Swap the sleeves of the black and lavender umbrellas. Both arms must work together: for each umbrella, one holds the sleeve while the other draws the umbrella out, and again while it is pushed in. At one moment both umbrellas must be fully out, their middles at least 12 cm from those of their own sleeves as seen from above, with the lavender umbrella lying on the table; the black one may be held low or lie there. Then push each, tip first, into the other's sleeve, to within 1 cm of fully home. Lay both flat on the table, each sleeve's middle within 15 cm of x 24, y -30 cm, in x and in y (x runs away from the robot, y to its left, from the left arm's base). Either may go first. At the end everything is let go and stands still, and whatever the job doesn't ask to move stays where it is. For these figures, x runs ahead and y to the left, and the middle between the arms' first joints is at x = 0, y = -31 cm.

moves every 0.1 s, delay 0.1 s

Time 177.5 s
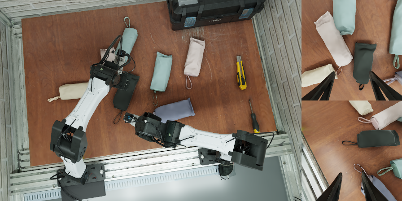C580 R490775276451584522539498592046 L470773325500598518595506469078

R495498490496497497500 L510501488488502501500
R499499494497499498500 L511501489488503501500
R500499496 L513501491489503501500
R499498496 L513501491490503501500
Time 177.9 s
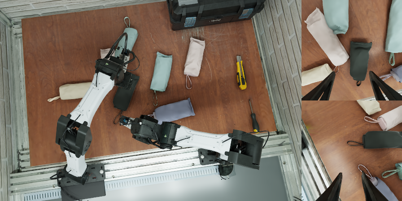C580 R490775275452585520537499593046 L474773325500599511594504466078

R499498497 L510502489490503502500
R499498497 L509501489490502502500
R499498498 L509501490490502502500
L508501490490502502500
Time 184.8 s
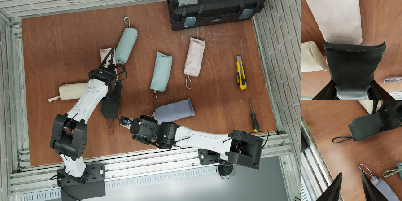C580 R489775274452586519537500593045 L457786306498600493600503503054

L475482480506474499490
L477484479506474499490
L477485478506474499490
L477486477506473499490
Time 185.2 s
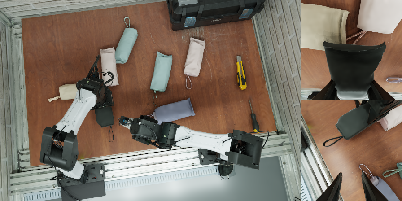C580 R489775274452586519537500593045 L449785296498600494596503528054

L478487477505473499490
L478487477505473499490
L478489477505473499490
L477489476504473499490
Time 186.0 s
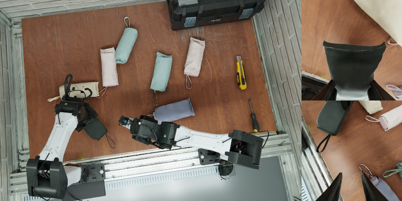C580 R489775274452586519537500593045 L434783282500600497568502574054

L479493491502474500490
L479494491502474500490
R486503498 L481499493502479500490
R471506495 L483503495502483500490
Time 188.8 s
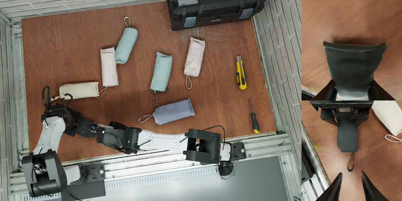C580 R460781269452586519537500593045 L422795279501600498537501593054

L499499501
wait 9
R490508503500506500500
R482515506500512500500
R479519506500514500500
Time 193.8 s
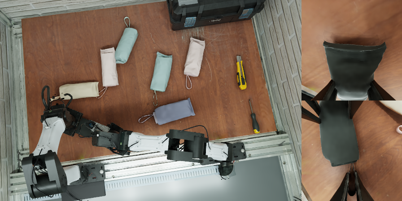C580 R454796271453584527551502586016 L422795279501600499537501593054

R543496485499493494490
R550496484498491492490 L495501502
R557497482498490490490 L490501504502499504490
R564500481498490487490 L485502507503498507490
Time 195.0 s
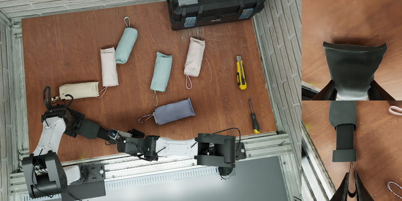C580 R478790262452585520539501592016 L425795278507600496538501593054

R543508485496497486490 L487502505502499507490
R541508486496498487490 L488502505502500507490
R540509486496498487490 L488502505502500506490
R538509487496498488490 L490502504502500505490
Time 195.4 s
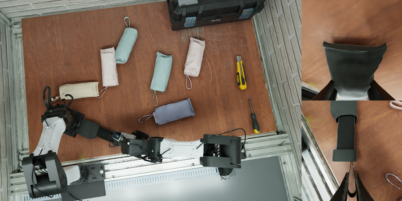C580 R484791260455587518538500592016 L421795280501600499536500593054

R535508488497498489490 L495501501
R527504489497498493490 L507501495498501497490
R525504490497499493490 L508501494497502497490
R522503492497499494490 L508501494497501497490
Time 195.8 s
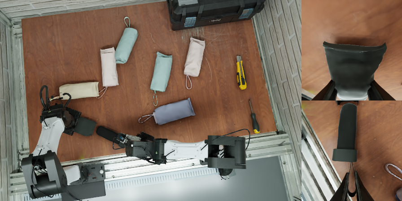C580 R488792259457589518538500593016 L420795281498600501536500593054

R518503493497499494490 L508501494497501497490
R517503494497499494490 L507501494498501497490
R515503494497499494490 L507501494498501497490
R515503493497499494490 L506501494498501497490
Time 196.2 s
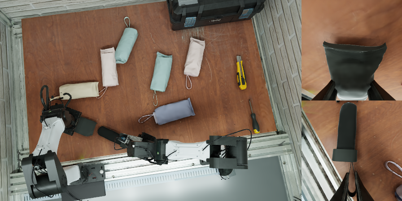C580 R489791258458589518538500592016 L420795281498600501536500593054

R515503494498499494490 L506501495498500497490
R514503494498498495490 L505501496498500497490
R513504496498499495490 L503501497
R509504497498499496490 L502501499
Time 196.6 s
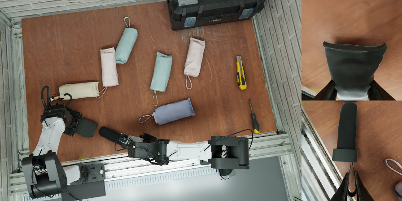C580 R491791258459590517538500593016 L421795279500600499537502593054

R506504498499499497490
R505504498499499497490
R505504498499499497490
R505504498
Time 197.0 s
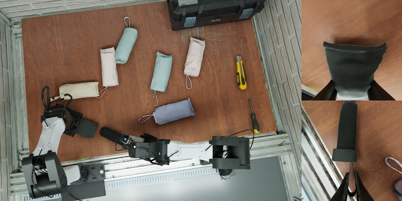C580 R491791257460590516538500593016 L422795279501600498537501593054

R505504499
R505504499
R504503499
R503503500
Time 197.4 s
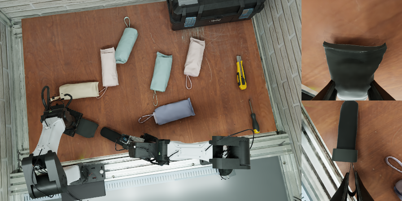C580 R492791257461591516537500593016 L422795279501600498537501593054

R502502500
R501502500
hold
hold
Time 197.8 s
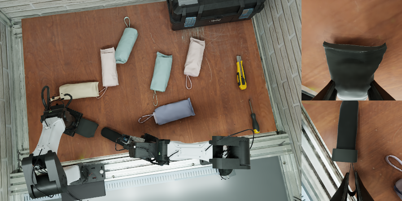C580 R492792257462591515537500593016 L422795280501600499537501593054

hold
R500501501500500500530 L500500500500500500525
R499501501500500500530 L500500500500500500525
R495498502501500503522 L500500500500500500517
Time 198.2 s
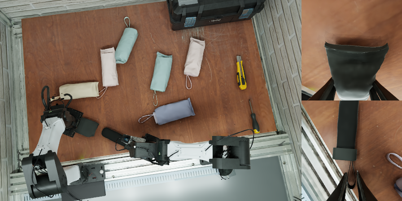C580 R498794256469594513536499593044 L422795280501600499537501593077

R482491504502501509500
R478488505503501511500
R478488504502501511500
R480483504502501510500 L500485500
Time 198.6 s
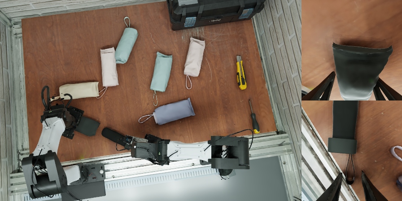C580 R497795256469594513536499593045 L422795280501600499537501593077

R484478504502501508500 L500470500
R487478504502501506500 L500467501
R489465504502501506500 L505461504502503501500
R492453505502501506500 L512463500500507500500
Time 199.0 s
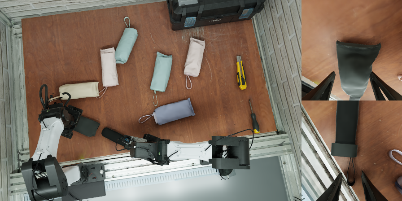C580 R495792256467593513536500593045 L422788281500600500537500593077

R508456510502503506500 L518471498499511500500
R523466516502505505500 L520478499499514500500
R537479519502506503500 L520486499499515500500
R531492517502506500500 L513489500500511500500
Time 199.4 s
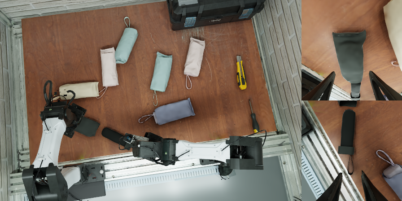C580 R501781259461591515540501592045 L428783280501600498551502586077

R531496516502505500500 L514489503501511500500
R531495517502505501500 L516489505502512500500
R540494520502506502500 L521489506502515500500
R528492516502505502500 L515490506502511500500
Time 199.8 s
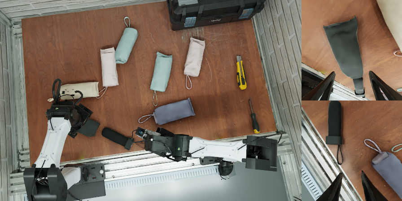C580 R511780264463591518544500590045 L433782280500600497560502580077

R527492514502504502500 L515491506502511500500
R530495515502504502500 L517492506502512500500
R540496518502506502500 L522492506501515500500
R529495513501504502500 L516492505501511500500
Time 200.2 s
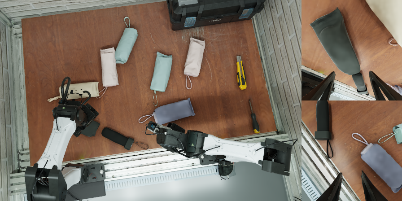C580 R521779269462590523550499586045 L439781281500600498571501571077

R527495511500503502500 L515492506501511500500
R530497512500503501500 L517493505501512500500
R540498515500504501500 L521493506501515500500
R529497509 L516493505501511500500
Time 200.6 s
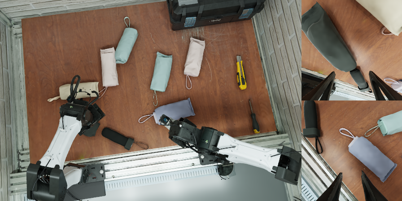C580 R532777275463589527557498582045 L444781281500600498579501561077

R528498508499500501500 L515492506501511500500
R530499508499500501500 L517492506501512500500
R538499512499502501500 L522492506501515500500
R526498506 L516493505501512500500
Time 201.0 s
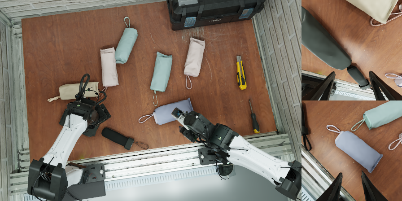C580 R545775281464588532564498577045 L450780282500600498588501548077

R525498504499497501500 L516493505501512500500
R527500505499497502500 L517493505501513500500
R535498510499500503500 L523493506501515500500
R522498504500497503500 L517493505501511500500
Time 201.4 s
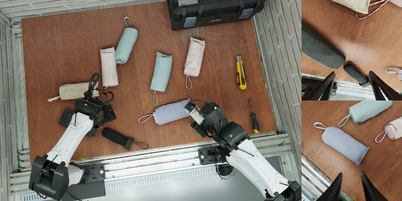C580 R557775286467588535570498571045 L456780283500600498593501536077

R518496502500494503500 L516493505501511500500
R520495505501493504500 L517493505501513500500
R531493512501498505500 L522492506501516500500
R518491509502495505500 L517493506502512500500
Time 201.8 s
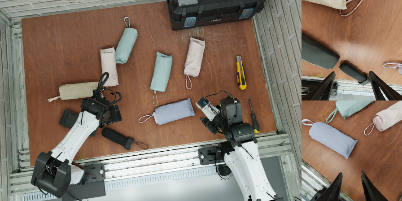C580 R568777288469589534574500567045 L461779283499600498597501523077

R514488511505492505500 L517493505502512500500
R516486514506493505500 L518493505501513500500
R529485519506498505500 L522493506501515500500
R519486516506496504500 L517493506501511500500
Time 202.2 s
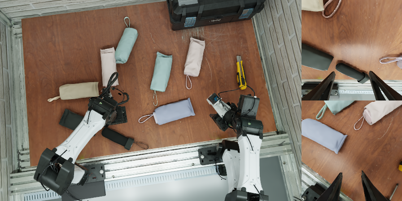C580 R576776291468588535575501566045 L466779284499600498599501512077

R505487511507493504500 L520493505501515500500
R493490505506493503500 L526492505501519500500
R492489504505495503500 L533492507501523500500
R493490504504497503500 L536492507501525500500
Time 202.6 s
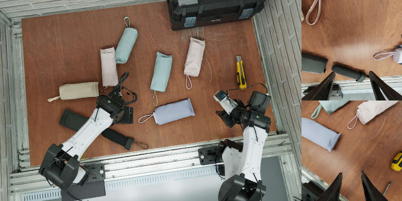C580 R579775293466588535573501568045 L474778285499600498600501494077

R494490504504498504500 L535492507501525500500
R495491503503498503500 L534492506501526500500
R497494502502499502500 L534492505501526500500
R498497501 L533493505501526500500
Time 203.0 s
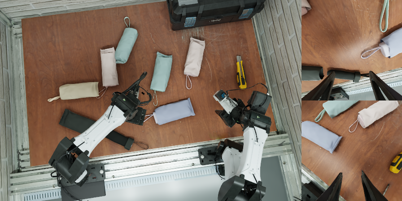C580 R577773294463585537571500570045 L486777287499600498595500469077

L534493505501526500500
L534493505501527501500
L534493505501527501500
L534493504500527501500
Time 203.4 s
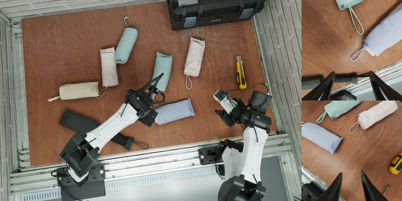C580 R577773294463585537571501570045 L497777288500600499583500445077

L532493504500527501500
L532493504500527501500
L532493503500527501500
L532494503500527501500
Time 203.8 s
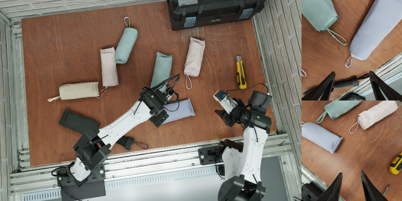C580 R577773294463585537571501570045 L509776290500600499566500425077

L530494502500526501500
L525495501500523501500
L520495500500520502500
L512496499500514502500
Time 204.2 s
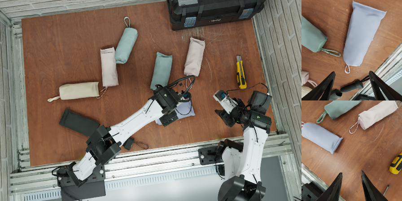C580 R577773294463585537571501570045 L519775291500600500545500411077

L510496500500511502500
L508497500500510502500
L510497501500509501500
L510498500500509501500
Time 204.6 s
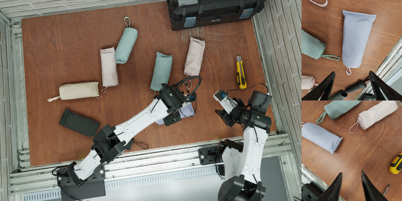C580 R577773294463585537571501570045 L521774292499600499537500407077

L509497499500508501500
L510497500500508500500
L509497500500507500500
L506498499500506501500
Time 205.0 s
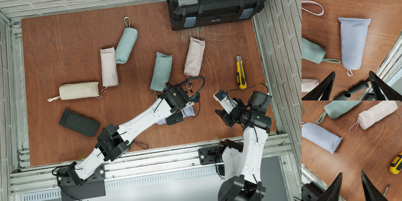C580 R577773294463585537571501570045 L524774292499600500530500405077

L504498499500504501500
L502499498
L502499499
L502498500
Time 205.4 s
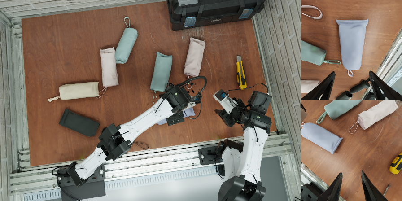C580 R577773294463585537571501570045 L525774292499600499527499404077

L502498500
L502499500
hold
hold
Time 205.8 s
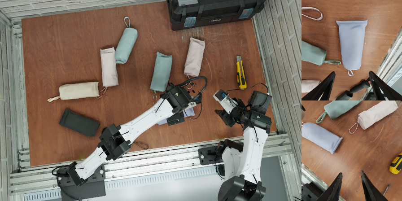C580 R577773294463585537571501570045 L525774292498600499527500404077

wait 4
L507513502
L514526504
L518531505
L520533506
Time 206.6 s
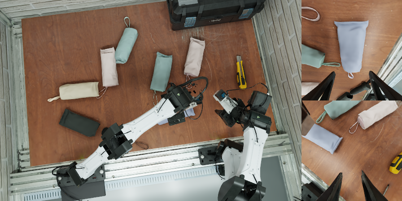C580 R577773294463585537571501570045 L527780292497600498526499403077

L520528506
L518520507502499497500
L516517506502498497500
L513514506502498497500
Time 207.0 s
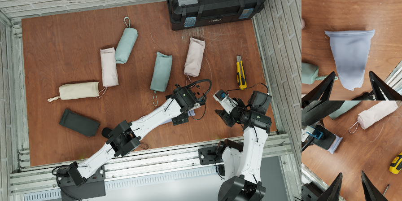C580 R577773294463585537571501570045 L532789293497600498525499403077

L512513505501498498500
L510511504
L509510503
L506508501
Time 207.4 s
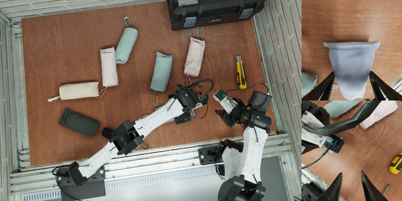C580 R577773294463585537571501570045 L535793295498600499525500403077

L506507501
L507507502
L506508501
L505506501
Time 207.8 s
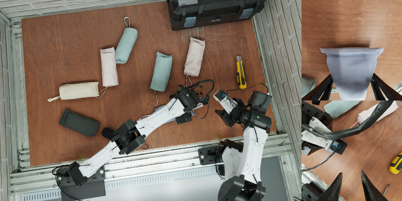C580 R577773294463585537571501570045 L536795295498600500525500403077

L502504499
hold
hold
hold
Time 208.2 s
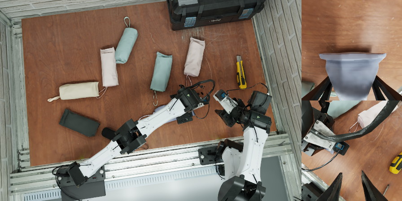C580 R577773294463585537571501570045 L537796295498600500525500403077

L500500499500498500466
L500500499500498500466
L500500499500499500482
L500500499500499500488
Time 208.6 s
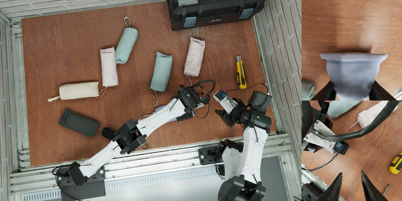C580 R577773294463585537571501570045 L537796295498600500526500404055

L500500499500500500489
L500500499500500500490
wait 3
L498497499
L496494499
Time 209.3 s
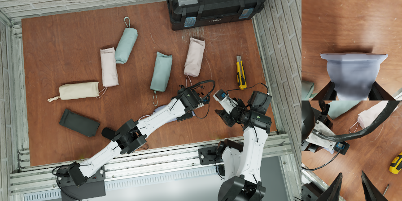C580 R577773294463585537571501570045 L537796295498600500527501404054

L491485497500499500490
L487475496
L484467496500498500490
L484458498500497499490
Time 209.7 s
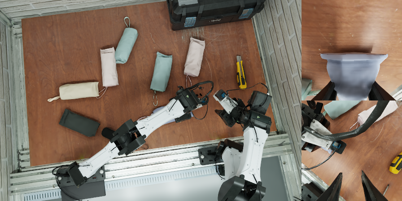C580 R577773294463585537571501570045 L534795293495600499527500404054

L486453501501494497490
L488451503502492496490
L490460504502485497490
L492470506502479497490
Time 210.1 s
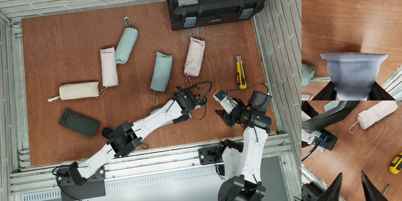C580 R577773294463585537571501570045 L531787292496600499533501406054

L493478507501474498490
L495480508501472498490
L496479509502471498490
L497479509502471497490
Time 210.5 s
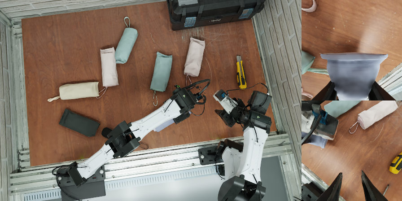C580 R577773294463585537571501570045 L530786292495600498558501418054

L498480510502470497490
L498482511502470497490
L499482511502470497490
L499483511502470497490
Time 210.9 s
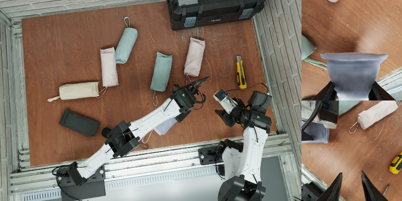C580 R577773294463585537571501570045 L530785293496600499578502437054

L498485510501470498490
L497487510501470498490
L494489512501470498490
L490492513500470499490
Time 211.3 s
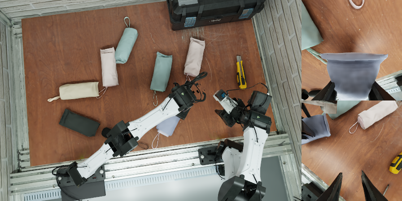C580 R577773294463585537571501570045 L530783295497600500592502461054

L485493515500470499490
L480493516500470499490
L472491514501470498490
L469482514503471496490
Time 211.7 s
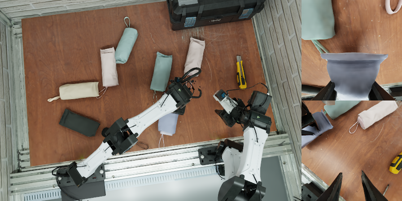C580 R577773294463585537571501570045 L521789296492600495599508488054

L466473513505471494490
L467470513507471493490
R486501496 L470475512506474493490
R471502492 L473480511505476494490
